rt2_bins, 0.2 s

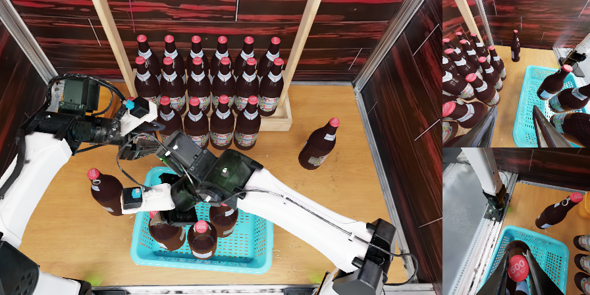R 164 105 259, -19 66 -73, 97 26 -1, 29. L 343 107 277, 15 -88 -45, -99 -17 1, 55. Camera -7 -12 867, 48 -4 -88, -1 -100 3

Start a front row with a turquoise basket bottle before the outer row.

0 128 128 129 129 128 127 255 128 128 128 128 128 128 103
